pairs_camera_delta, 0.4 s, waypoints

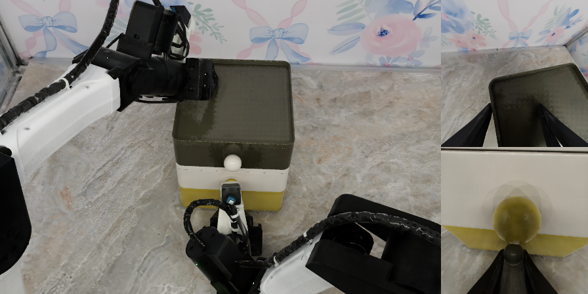R 19 121 846, -2 -53 85, 100 -5 0, 29. L -45 -121 809, 41 -9 91, 91 10 -40, 70. Camera 778, -1 -61 -79

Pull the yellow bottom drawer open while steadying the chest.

R: position x=-6 y=-7 z=+5 rotation rx=-0.5 ry=-0.7 rz=-0.8 grip=-4 | L: position x=-3 y=-7 z=+1 rotation rx=+0.2 ry=+1.1 rz=+2.2 grip=-1
